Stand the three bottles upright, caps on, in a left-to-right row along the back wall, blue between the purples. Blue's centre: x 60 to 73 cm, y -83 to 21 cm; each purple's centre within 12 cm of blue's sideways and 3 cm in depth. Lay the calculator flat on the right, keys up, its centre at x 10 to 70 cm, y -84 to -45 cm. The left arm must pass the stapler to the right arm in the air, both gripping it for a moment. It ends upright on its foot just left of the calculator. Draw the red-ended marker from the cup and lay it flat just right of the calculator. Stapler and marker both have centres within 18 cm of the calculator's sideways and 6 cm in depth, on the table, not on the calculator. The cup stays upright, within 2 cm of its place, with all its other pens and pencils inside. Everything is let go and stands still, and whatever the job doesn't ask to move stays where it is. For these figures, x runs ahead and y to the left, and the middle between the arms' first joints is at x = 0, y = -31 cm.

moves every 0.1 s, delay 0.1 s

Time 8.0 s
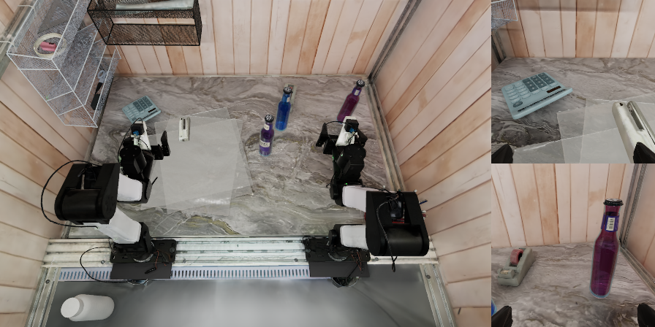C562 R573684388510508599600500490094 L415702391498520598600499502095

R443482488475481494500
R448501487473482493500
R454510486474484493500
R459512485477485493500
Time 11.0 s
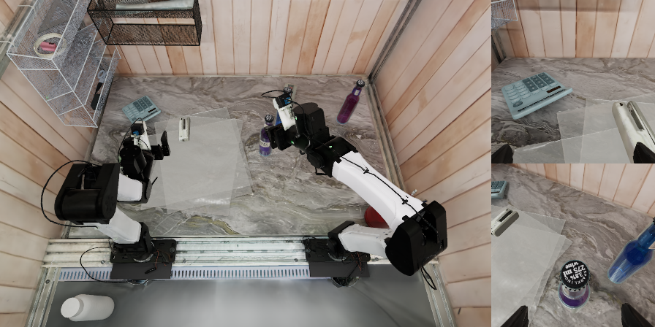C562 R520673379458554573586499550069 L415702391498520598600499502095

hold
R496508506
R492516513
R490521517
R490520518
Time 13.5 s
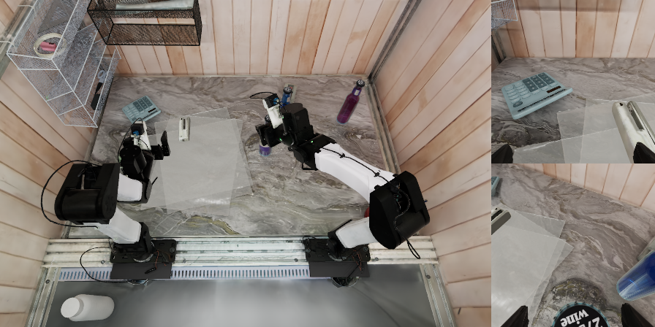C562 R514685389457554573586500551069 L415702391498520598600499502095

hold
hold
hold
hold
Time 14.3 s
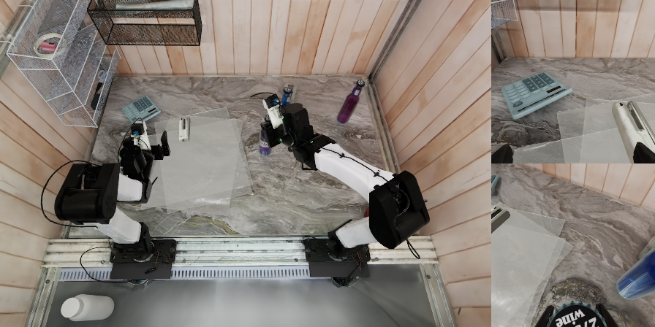C562 R514685389458554573586500551030 L415702391498520598600499502095

R500500500500500500471
R500500500500500500471
hold
R500486500
R500473500
R500462500
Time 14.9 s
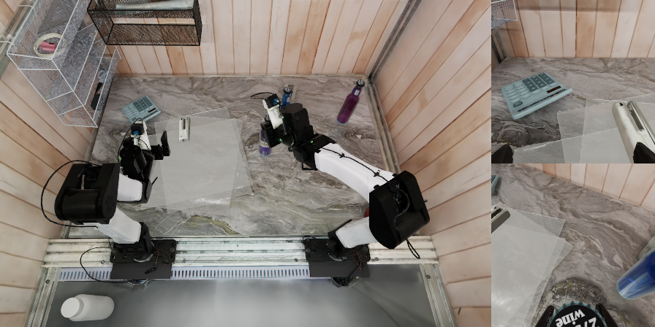C562 R515685388458556572586500551030 L415702391498520598600499502095

R499451501
R498452504505501504490
R496453508508501506490
R495455510511501507490
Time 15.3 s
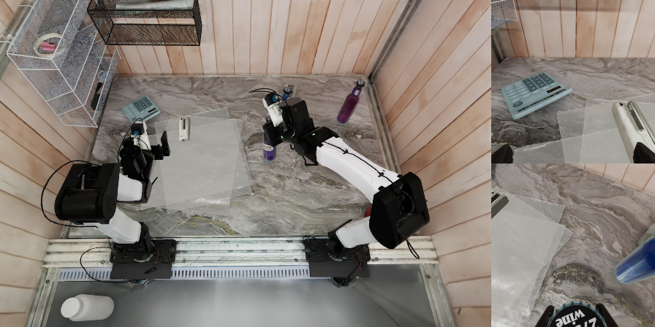C562 R516684386461564566586500551030 L415702391498520598600499502095

R494455511512501507490
R493453512513501508490
R493451513514501509490
R492454513513500509490
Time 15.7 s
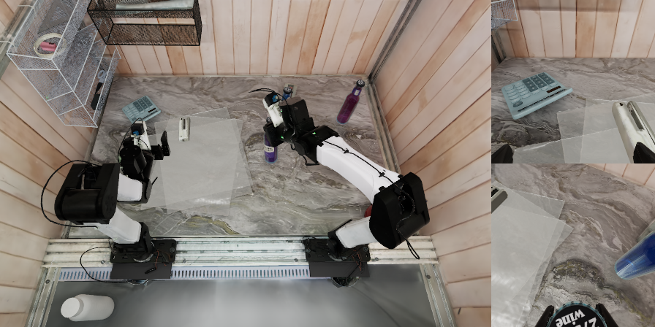C562 R516684386462565565586500551030 L415702391498520598600499502095

R494462510511500508490
R496472506509500506490
R498482504506500504490
R499491502503500502490
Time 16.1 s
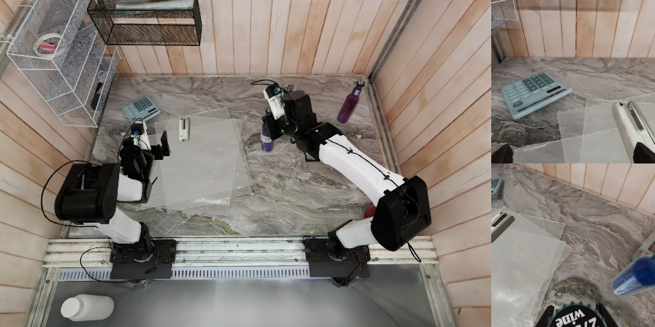C562 R515675388459557571586500551030 L415702391498520598600499502095

R499498502
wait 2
R513501503500502500490
R527501505500504500490
R539501506500506500490
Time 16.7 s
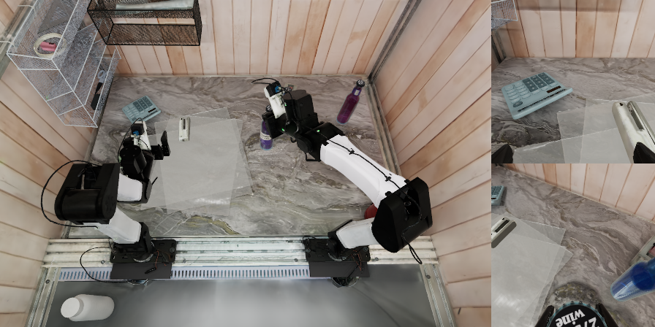C562 R516673389458555572586500550030 L415702391498520598600499502095

R547503505500507499490
R547509501498505498490
R543516502496503497490
R539520504495503497490
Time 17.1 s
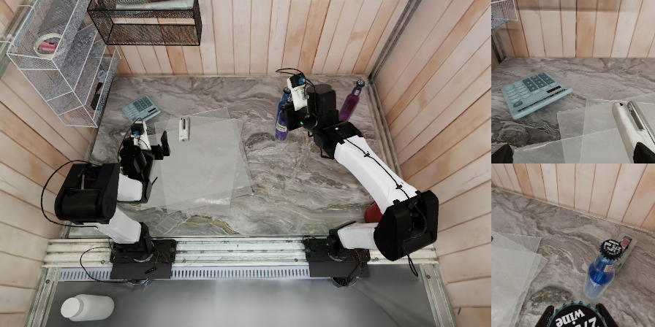C562 R531668394465550579592501540030 L415702391498520598600499502095

R538523506494502497490
R524523500494500497490
R520523507494500497490
R518523515494501497490
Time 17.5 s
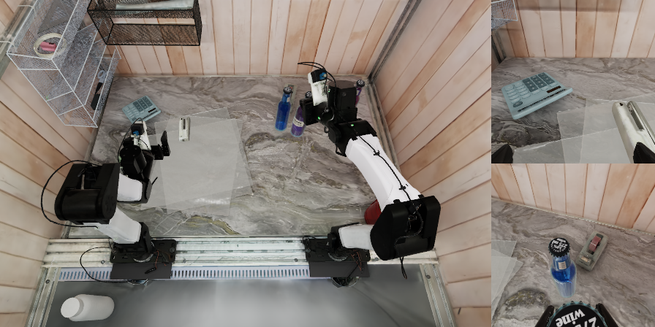C562 R545667398472550582595500532030 L415702391498520598600499502095

R522523524493502498490
R517520521494502498490
R514513526497502498490
R510510531498502498490
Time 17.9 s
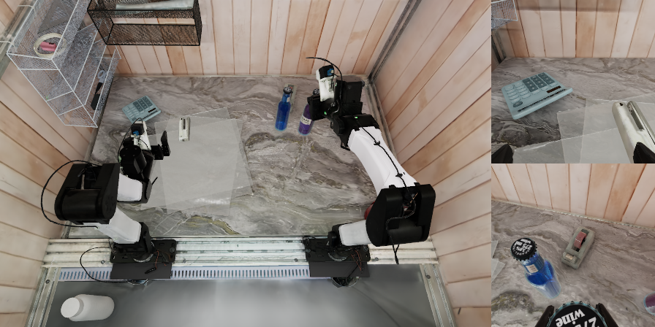C562 R552671403477553581596501526030 L415702391498520598600499502095

R509509541498503499490
R507510532
R509511532498504499490
R509511534498504499490
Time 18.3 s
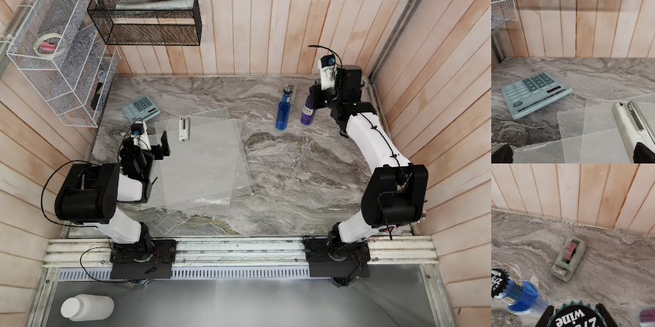C562 R555671414480553582597501524030 L415702391498520598600499502095

R510511543498506499490
R508513532497505499490
R510514531497506499490
R511514533496506499490
